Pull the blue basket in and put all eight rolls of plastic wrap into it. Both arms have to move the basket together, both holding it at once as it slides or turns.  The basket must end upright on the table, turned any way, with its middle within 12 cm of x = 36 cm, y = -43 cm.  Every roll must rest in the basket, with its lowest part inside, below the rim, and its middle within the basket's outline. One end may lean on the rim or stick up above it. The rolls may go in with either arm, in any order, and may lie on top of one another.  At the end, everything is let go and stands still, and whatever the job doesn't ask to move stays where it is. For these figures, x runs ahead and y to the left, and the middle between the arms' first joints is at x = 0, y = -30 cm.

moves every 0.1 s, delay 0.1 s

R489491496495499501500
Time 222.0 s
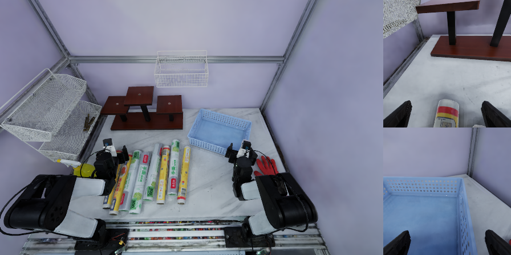C551 R566672359528516595596503472089 L401680362476533591597509523089

R478482492491498501500
R460469486484497503500
R449467482477498504500
R442486474465499504500
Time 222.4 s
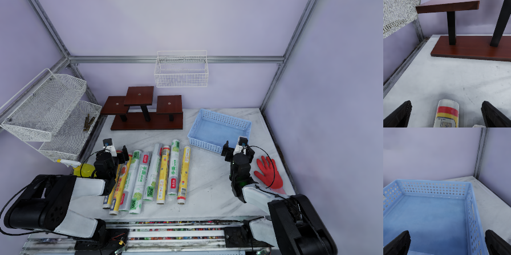C551 R553657357519520596598505480089 L401680362476533591597509523089

R441508465455500501500
R440526458449501499500
R437528452448500498500
R437526450450501498500
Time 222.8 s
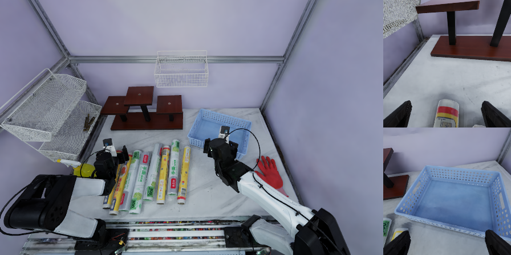C551 R527654352508553584599505488089 L401680362476533591597509523089

R442526448453502498500
R449526449456502498500
R451522451458501499500
R461515458464501499500
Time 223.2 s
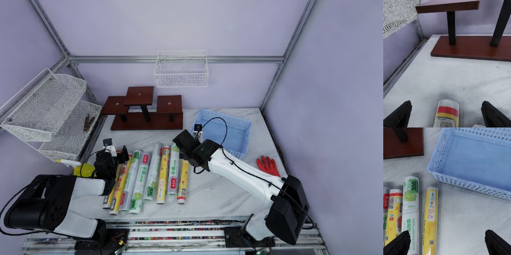C551 R505658343504580560600501491089 L401680362476533591597509523089

R469511463470501499500
R488508471479502498500
R500506479487502497500
R507504485492502497500
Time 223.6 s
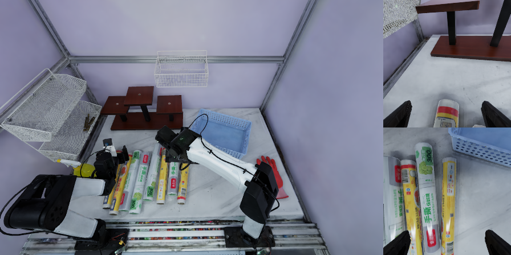C551 R493661336502593538600501492089 L401680362476533591597509523089

R506501491496502498500
R504500494497502498500
R504500495498502498500
R503499497
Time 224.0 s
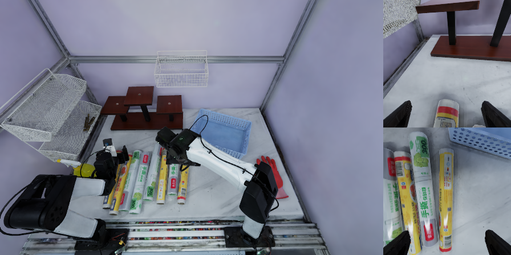C551 R495661333504594533600499491089 L401680362476533591597509523089

hold
hold
hold
hold
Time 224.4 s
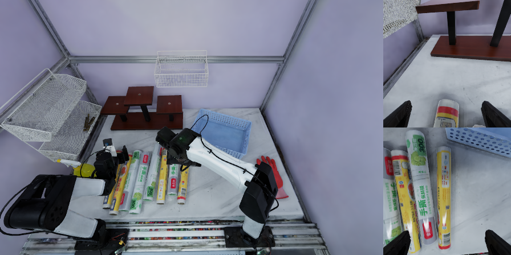C551 R495661333504595532599499490089 L401680362476533591597509523089

hold
hold
hold
hold
R498512498499500500463
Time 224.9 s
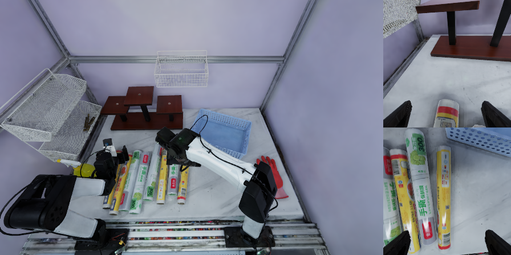C551 R495661333505595532599498490089 L401680362476533591597509523089

R496525495497500500463
R495546492494500501481
R494562489492500501500
R494562494493501502500
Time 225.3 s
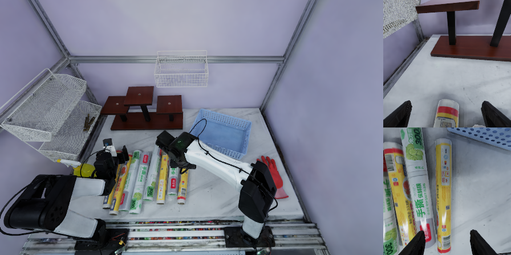C551 R495671330506596528599496490053 L401680362476533591597509523089

R492554501496501503500
R492538507499501504500
R494528509501501504500
R497523508501500504500
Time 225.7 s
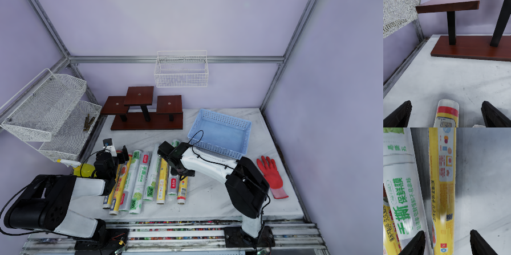C551 R493685330506597524599496490053 L401680362476533591597509523089

R500522507
R503522506
R505522506
R505523505
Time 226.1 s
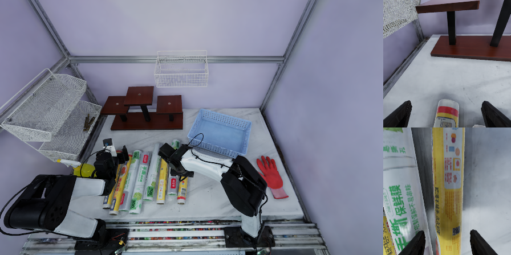C551 R492691332504597525599499489053 L401680362476533591597509523089

R505524505
R504518504
R505513503
R504507501
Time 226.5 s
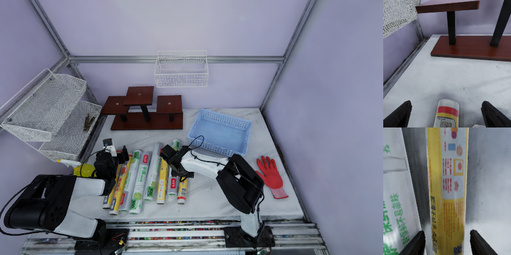C551 R493695333504597525599499489053 L401680362476533591597509523089

R504506500
R505506499
R506506499
R505505499
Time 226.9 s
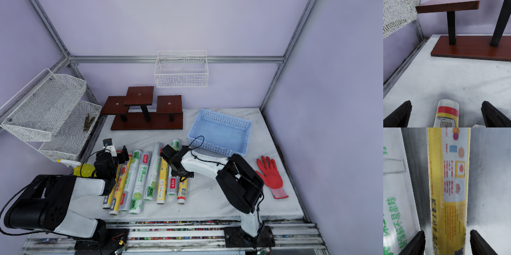C551 R493696333503597525599499490053 L401680362476533591597509523089

R503503500
hold
hold
hold
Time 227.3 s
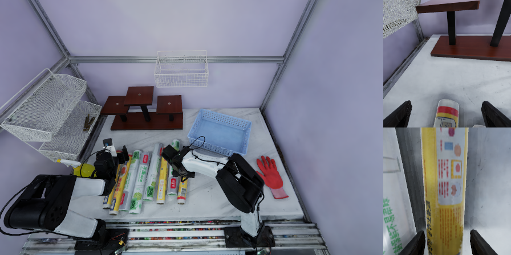C551 R493697333503597525600499490053 L401680362476533591597509523089

hold
R501499500500501499460
R501499500500501499460
R501499500500501499463
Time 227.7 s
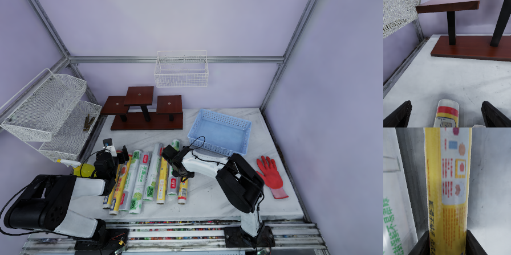C551 R494697333503597524600499491037 L401680362476533591597509523089

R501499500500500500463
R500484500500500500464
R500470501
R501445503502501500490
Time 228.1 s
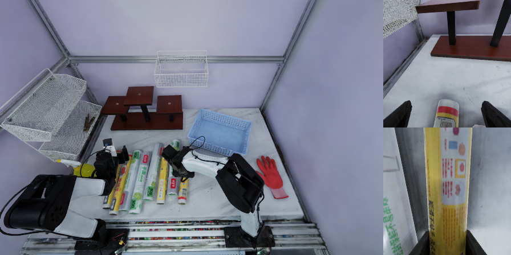C551 R494696332505597523600497491037 L401680362476533591597509523089

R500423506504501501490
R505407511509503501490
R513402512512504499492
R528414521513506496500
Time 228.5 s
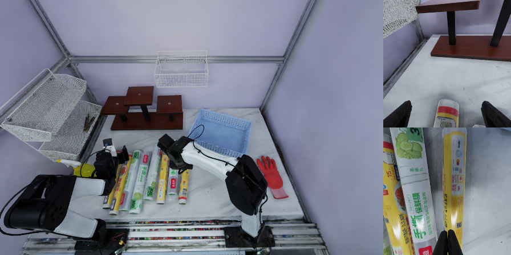C551 R491672337501595530599502490000 L401680362476533591597509523089

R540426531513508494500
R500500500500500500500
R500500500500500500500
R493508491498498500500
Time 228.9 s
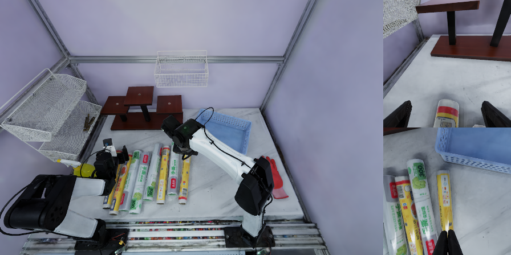C551 R497662342506594534599499485000 L401680362476533591597509523089

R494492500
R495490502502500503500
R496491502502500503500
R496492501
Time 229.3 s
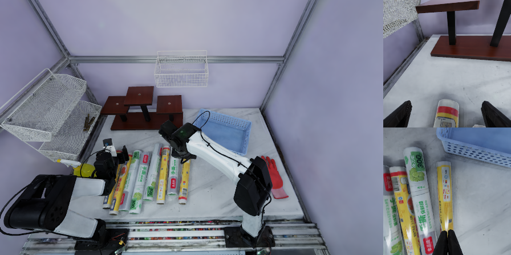C551 R496662341505594534599500486000 L401680362476533591597509523089

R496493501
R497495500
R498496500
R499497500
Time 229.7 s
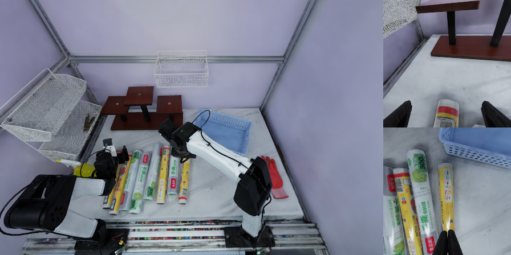C551 R495661342504594535599501486000 L401680362476533591597509523089

R500497500
R498498490500498500540
R497499479499497499540
R497500471499496499540
R498502466498495498521
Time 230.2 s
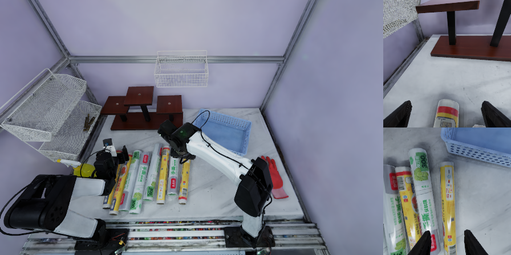C551 R494660338503594535599502488046 L401680362476533591597509523089

R502504475498497497513
R504504487498499497500
R505506494498500497500
R506506496498500497500
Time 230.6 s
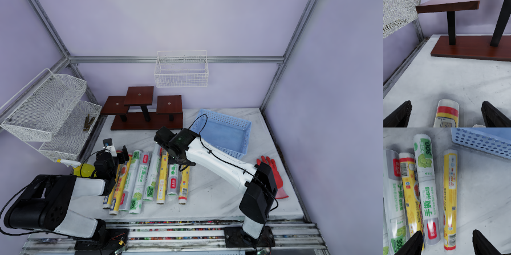C551 R493660333502594534600501491059 L401680362476533591597509522089

R505506496
R505506496
R505505496
R503504497
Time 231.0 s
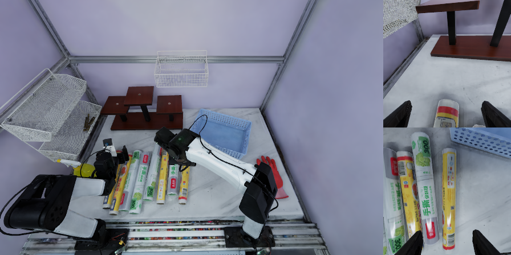C551 R494661332503594533600500491059 L401680362476533591597509522089

R502501499
hold
hold
R499515498498500501500
R499531495496501501500
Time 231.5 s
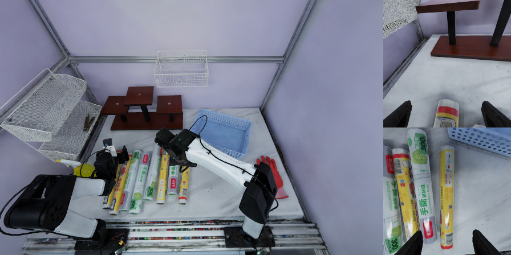C551 R494662332504594532600499491059 L401680362476533591597509522089

R497551494494501501500
R493560497493501503500
R489555505496501505500
R488550512499501505500
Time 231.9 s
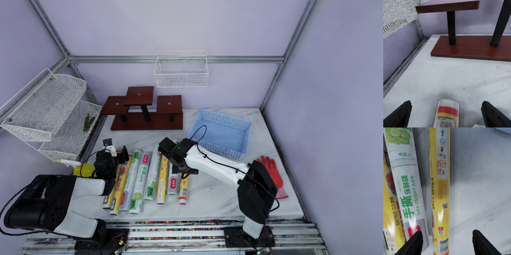C551 R497676328507596525599495491059 L401680362476533591597509522089

R488543517500501505500
R491538518501501504500
R492535517501500503500
R494535515
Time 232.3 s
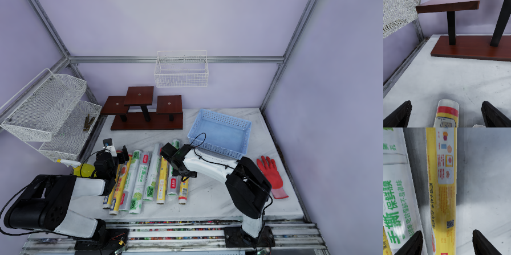C551 R495690331505597525599498489059 L401680362476533591597509522089

R495526511
R496517509
R496510507
R497508505
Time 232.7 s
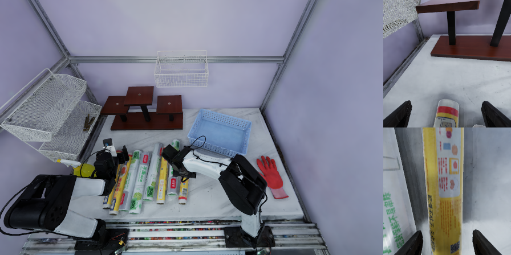C551 R494694332503597526599499489059 L401680362476533591597509522089

R498508504
R499508503
R500508503
R499505502
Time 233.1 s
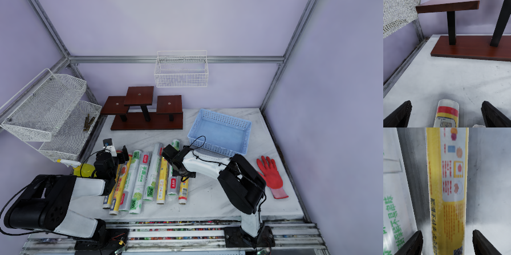C551 R494696333503597525599499490059 L401680362476533591597509522089

R499501501
hold
R499499501
hold
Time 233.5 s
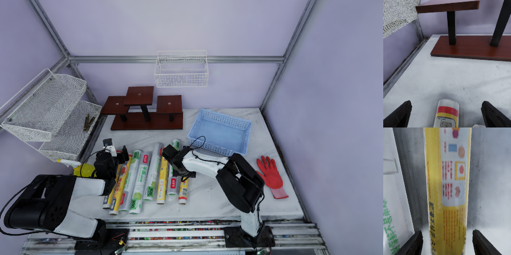C551 R494697333503597525600499490059 L401680362476533591597509522089

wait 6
R499499501500500501460
R499499500500500500460
R499498500500500500460
R500498500500500500463
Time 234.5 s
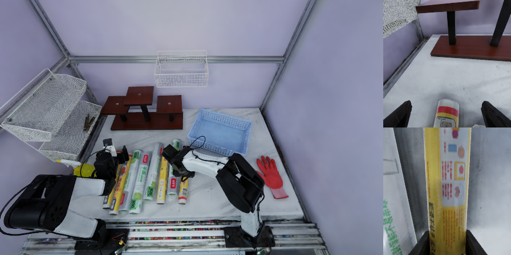C551 R494696333503597525600499490037 L401680362476533591597509522089

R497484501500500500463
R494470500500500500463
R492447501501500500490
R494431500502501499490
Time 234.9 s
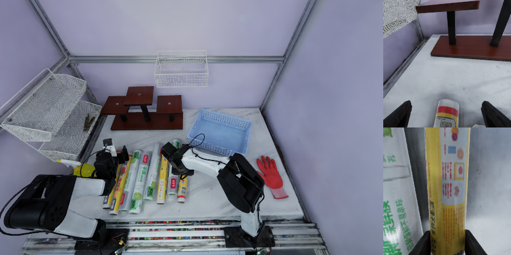C551 R491689336501597526600501490005 L401680362476533591597509522089

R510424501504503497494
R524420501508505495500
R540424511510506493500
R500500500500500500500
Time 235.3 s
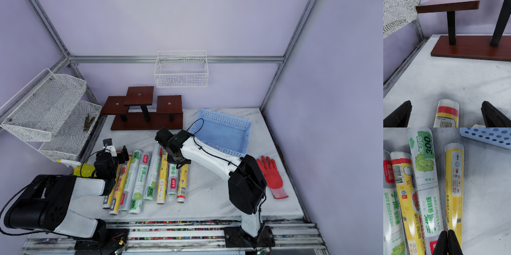C551 R491666339501595533599503489000 L401680362476533591597509522089

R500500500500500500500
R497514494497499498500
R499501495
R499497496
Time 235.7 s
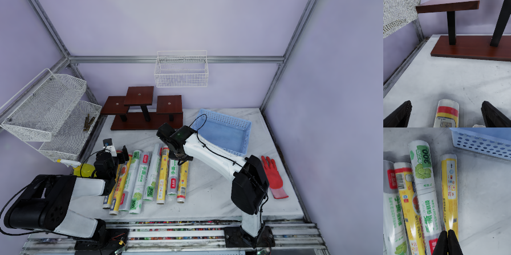C551 R492667341502595532599503487000 L401680362476533591597509522089

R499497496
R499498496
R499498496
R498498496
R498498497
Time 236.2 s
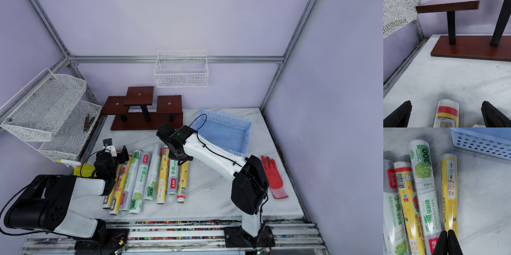C551 R492666340502595532599502487000 L401680362476533591597509522089

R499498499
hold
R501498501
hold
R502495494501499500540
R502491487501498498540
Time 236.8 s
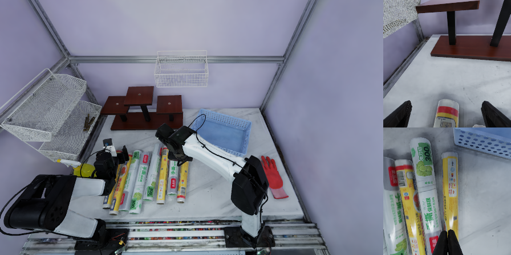C551 R491666340502595532599502488007 L401680362476533591597509522089

R503488482501497497540
R505485480501497497521
R506487487502499498513
R507491494
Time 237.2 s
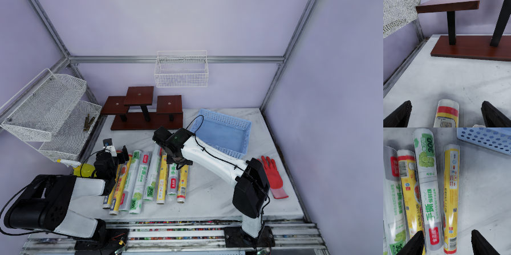C551 R490664335502595531600501492057 L401680362476533591597509522089

R506495499
R505497500
R505497500
R505497500
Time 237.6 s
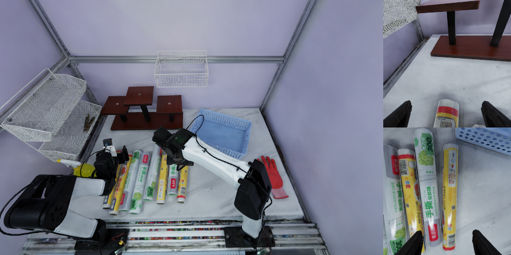C551 R491663334502595532600500492059 L401680362476533591597509522089

R504497500
R503498499
R502500499
R502503499
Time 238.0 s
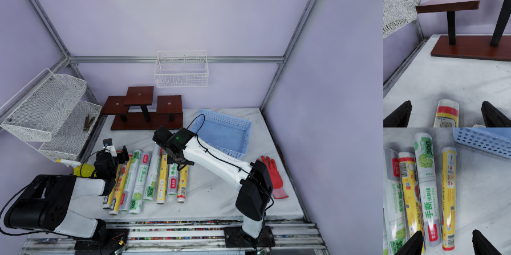C551 R492661334503594534600500491059 L401680362476533591597509522089

R501503499
R500502499
hold
hold
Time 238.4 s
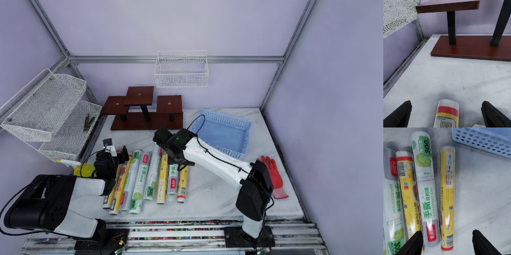C551 R492662334503594533600499491059 L401680362476533591597509522089

R500513498498500500493
R500526496496500500493
R500546494494501501500
R497556494493502503500
R494555500494502505500
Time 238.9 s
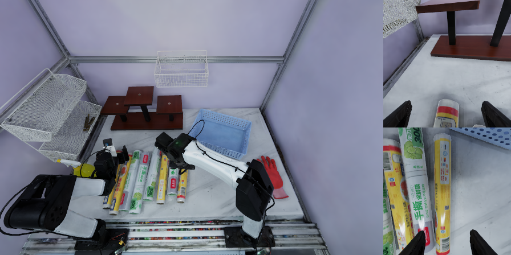C551 R495674331508596528599495491052 L401680362476533591597509522089

R490549507496501506500
R488539512498501506500
R491536513499501504500
R494531512
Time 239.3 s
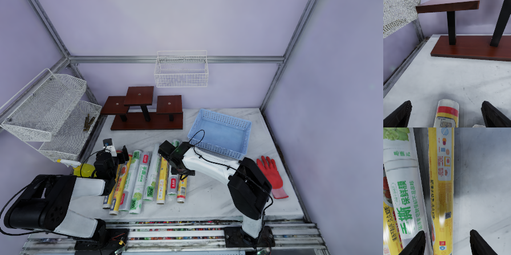C551 R494685331505596526599498490052 L401680362476533591597509522089

R495529510
R498527509
R500527508
R501528507497499500500
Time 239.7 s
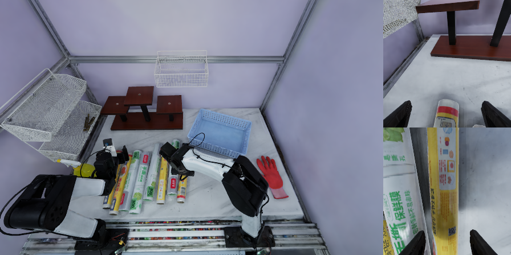C551 R493690333504596528599500489052 L401680362476533591597509522089

R500529508497498500500
R499525506497498500500
R499519503497498500500
R499514502497499500500
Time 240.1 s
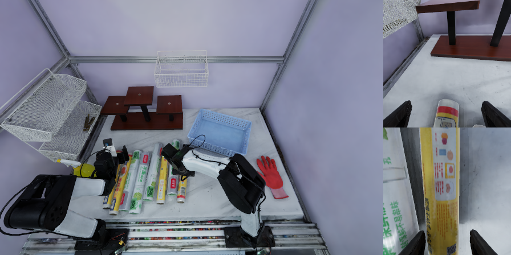C551 R494694335504596527599499489052 L401680362476533591597509522089

R499512502497499500500
R500512501497499500500
R500512501496499500500
R501511500497499500500
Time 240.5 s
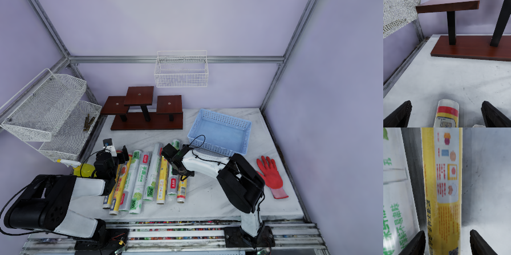C551 R493696335503596527599500489052 L401680362476533591597509522089

R501507500
R500503500
hold
hold
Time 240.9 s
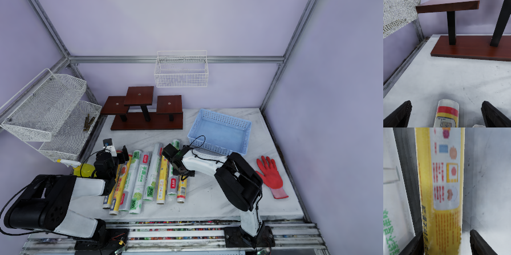C551 R493697335503597525600500490052 L401680362476533591597509522089

R500500500500500500460
R500500500500500500460
R501500500500500499462
R501500499500500499462
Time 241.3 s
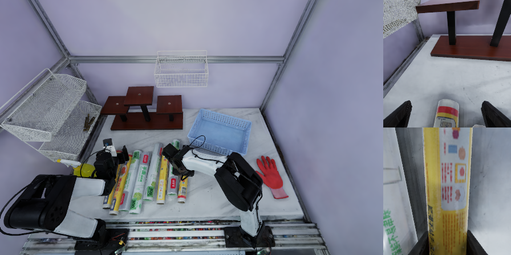C551 R493697335502597525600500490038 L401680362476533591597509522089

R501500499500500499462
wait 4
R501489500
R501478500
R496459501
R490442503
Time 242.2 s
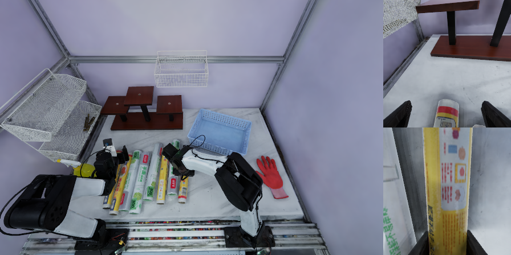C551 R494695334505597523599497490038 L401680362476533591597509522089

R492424508505501502490
R499415508508503501490
R516411511511505499490
R530407516515506498490
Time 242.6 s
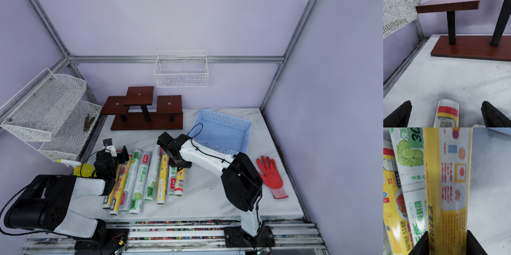C551 R491676339504596527599499489038 L401680362476533591597509522089

R545421533516508498490
R555437549515509498490
R562460564513510497490
R560475570512508497490
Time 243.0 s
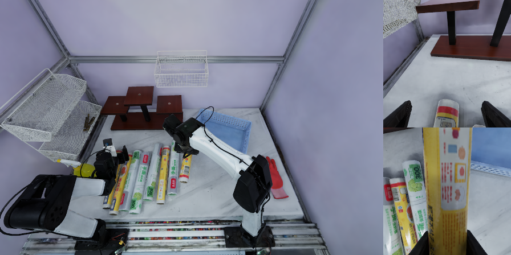C551 R505658352509592538598499479038 L401680362476533591597509522089

R553483571511505497490
R547488575511503498490
R544489578512503498490
R545487579513503499490
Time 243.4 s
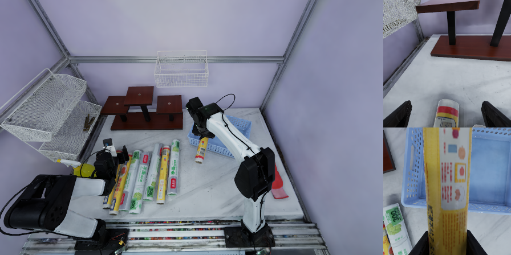C551 R524658373516590541595496470037 L401680362476533591597509522089

R545484579514503499490
R545482579514504499490
R539492570513503500490
R533504559511502500490
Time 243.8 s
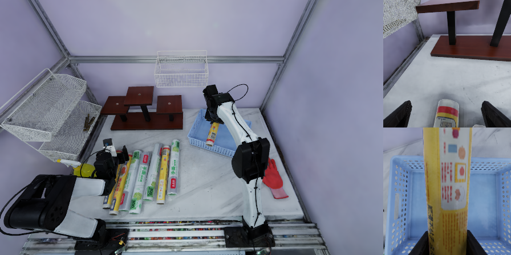C551 R541658397521585548593498463037 L401680362476533591597509522089

R517519533507500500490
R503524520507499501490
R494525512508498502490
R490519510510498502490
